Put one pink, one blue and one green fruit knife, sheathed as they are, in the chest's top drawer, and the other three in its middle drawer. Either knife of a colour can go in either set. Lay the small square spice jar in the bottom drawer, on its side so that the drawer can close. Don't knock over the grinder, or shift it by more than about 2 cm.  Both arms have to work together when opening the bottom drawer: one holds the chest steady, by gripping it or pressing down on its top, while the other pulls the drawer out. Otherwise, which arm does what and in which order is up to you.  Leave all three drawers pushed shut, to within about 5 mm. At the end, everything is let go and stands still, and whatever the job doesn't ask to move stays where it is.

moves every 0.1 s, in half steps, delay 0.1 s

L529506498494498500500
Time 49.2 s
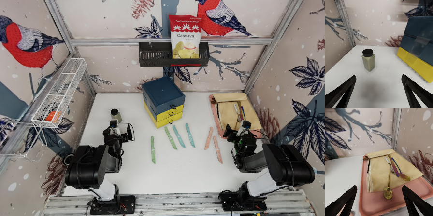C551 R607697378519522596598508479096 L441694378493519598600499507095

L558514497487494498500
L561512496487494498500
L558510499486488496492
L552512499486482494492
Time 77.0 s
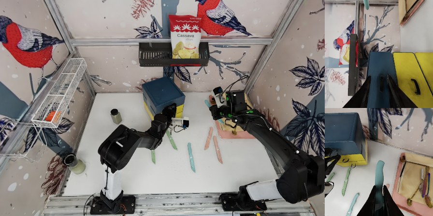C551 R567667387473565571593500536017 L519675399545502589499600499032

L499508502
L499508502
L499508502499500502485
L501506502501500502485
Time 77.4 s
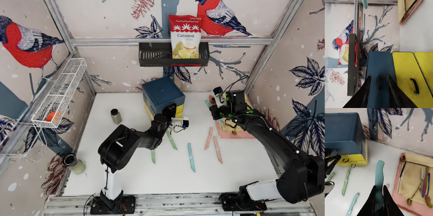C551 R567667387473565571593500536017 L519676399545502589499600498025

L502502499501500502492
hold
hold
L502496499
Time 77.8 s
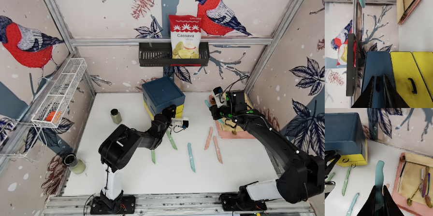C551 R567667387473565571593500536017 L519676399545503589498600497018

L502496499502500499482
L502496499502500499482
L500500500500500500494
L501498498500500500494
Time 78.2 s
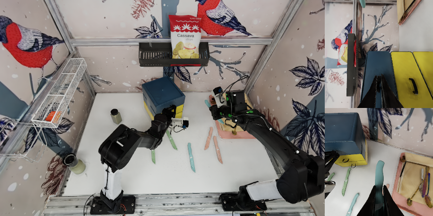C551 R567667387473565571593500536017 L519676399545503589498600498007

L501498498500500500494
L504500493
L505498488
L514500469
L525500451
L536500426
L543500412
L535500423
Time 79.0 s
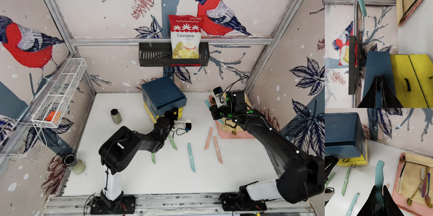C551 R567667387473565571593500536017 L524676392544503590498600497007

L536498425
L537498420
L533498428
L535498423
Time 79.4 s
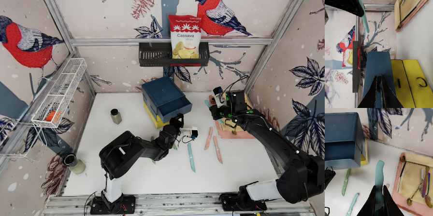C551 R567667387473565571593500536017 L530676381543503590498600497007

L537498420
L531498428
L529496429
L529496431
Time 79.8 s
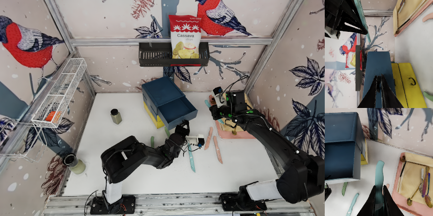C551 R567667387473565571593500536017 L535676371543503590498600498007

L525496438
L518496449
L509494468
L503494480
